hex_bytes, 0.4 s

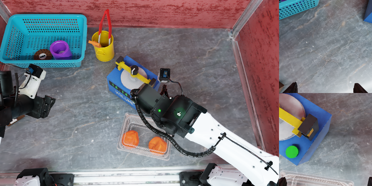R 108 637 248, 8 81 58, 100 -6 -5, 88. L -283 638 248, 18 82 54, 95 1 -32, 62. Camera 851, 5 92 39, 100 -6 0

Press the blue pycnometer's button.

7FF87279C8437EB7C70028008008008008008004CE
